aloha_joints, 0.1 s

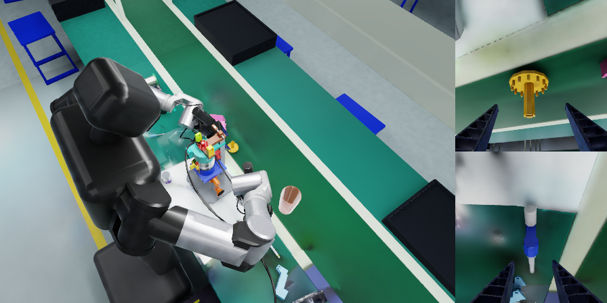R joints -61 -57 78 -98 -57 80 -122, 342 -302 72, 2 -25 -97, 100 9 -1, 44. L joints -41 45 -56 -91 34 48 -125, 464 126 60, 45 -21 -87, 43 90 1, 79. Camera 26 -536 1228, 29 45 -84, 83 -55 0
[-0.722, 0.778, -0.980, -1.592, 0.586, 0.831, -2.186, 0.76, -1.069, -0.990, 1.366, -1.717, -0.994, 1.398, -2.122, 0.43]

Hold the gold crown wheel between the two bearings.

[-0.709, 0.750, -0.965, -1.565, 0.568, 0.826, -2.176, 0.77, -1.069, -0.990, 1.366, -1.717, -0.994, 1.398, -2.122, 0.42]
